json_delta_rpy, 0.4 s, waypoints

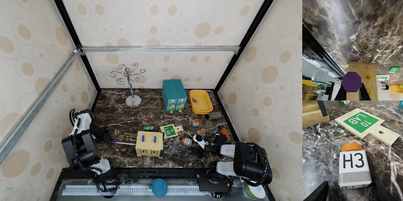R 191 -217 20, 41 76 -50, 87 -49 -2, 66. L 173 320 120, -14 -50 -85, 99 -10 -10, 17. Camera -137 68 883, 65 0 -76, 0 -100 1

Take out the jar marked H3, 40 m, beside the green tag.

{"right": {"rotation": {"roll": 0.1, "pitch": 0.0, "yaw": 0.0}}, "left": {"position": {"x": -5.3, "y": -13.4, "z": -0.9}, "rotation": {"roll": -1.4, "pitch": -0.2, "yaw": 0.6}, "grip": 0.00}}
